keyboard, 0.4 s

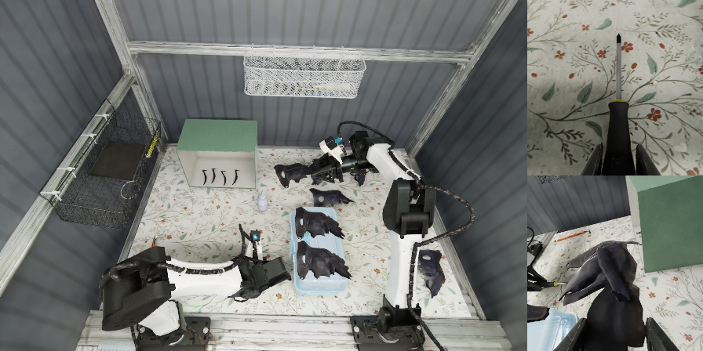R 179 687 569, -95 31 -2, 5 22 97, 46. L -23 827 304, 1 77 64, 100 2 -4, 24. Camera 877, 1 78 62, 100 -1 0

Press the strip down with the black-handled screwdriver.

R> x11 L> d3 r57 w27 k2 q3 j4 x11
